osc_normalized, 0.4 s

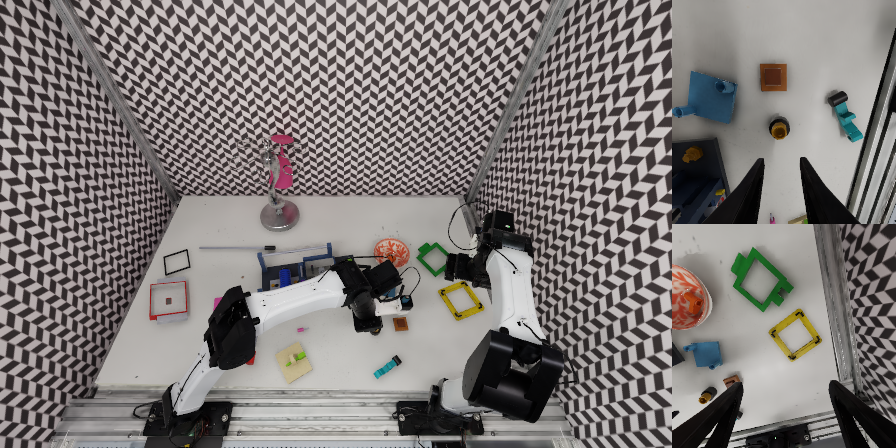R 288 -400 166, 25 -8 -97, -26 -96 1, 90. L 210 -149 82, 2 -25 -97, -100 -9 0, 36. Camera -107 -60 880, 63 0 -77, 0 -100 -1

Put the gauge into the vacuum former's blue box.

[0.000, 0.000, 0.000, 0.000, 0.000, 0.000, -1.00, 0.027, -0.026, -0.063, -0.016, -0.008, 0.184, 0.18]
